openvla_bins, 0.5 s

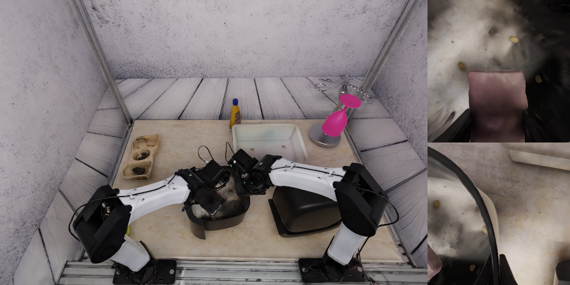R 119 179 880, -10 40 91, 98 -11 15, 3. L -5 219 855, 25 43 87, 74 50 -45, 53. Camera 880, -3 -65 -76

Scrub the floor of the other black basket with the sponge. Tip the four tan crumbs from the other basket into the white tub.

128 128 128 128 128 128 0 128 128 128 128 128 128 37
